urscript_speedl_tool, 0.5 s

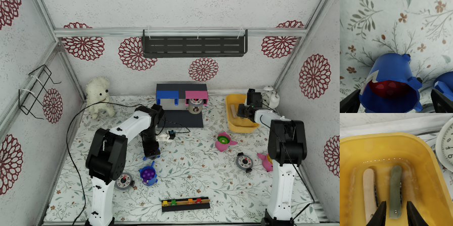R 410 843 718, 15 71 68, 98 -1 -21, 32. L -90 838 479, -1 100 -3, 25 -3 -97, 94. Camera 897, 0 77 64, 100 0 0

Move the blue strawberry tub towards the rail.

speedl(in_tool([0.000, 0.000, 0.000, 0.00, 0.00, 0.00]), a=5) # right
rq_move(168) # right
speedl(in_tool([-0.003, 0.002, 0.008, -0.01, -0.02, 0.00]), a=5) # left
rq_move(0) # left
